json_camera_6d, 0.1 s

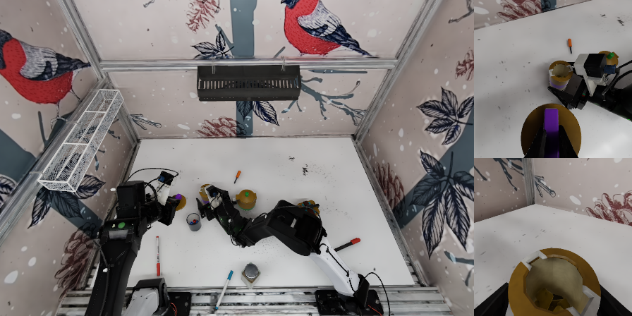R -119 152 947, -56 -51 65, 82 -45 35, 81. L -204 143 765, 36 -11 93, 90 31 -31, 13. Camera 883, -1 -64 -77
{"right": {"position": [-0.119, 0.152, 0.947], "rotation": [-0.111, -0.733, -0.671, 0.821, -0.448, 0.353], "gripper": 0.081}, "left": {"position": [-0.204, 0.143, 0.765], "rotation": [0.253, -0.946, -0.204, 0.899, 0.307, -0.311], "gripper": 0.013}}

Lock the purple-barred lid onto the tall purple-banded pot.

{"right": {"position": [-0.119, 0.151, 0.945], "rotation": [-0.101, -0.732, -0.674, 0.822, -0.443, 0.358], "gripper": 0.081}, "left": {"position": [-0.204, 0.143, 0.765], "rotation": [0.253, -0.946, -0.204, 0.899, 0.307, -0.311], "gripper": 0.005}}
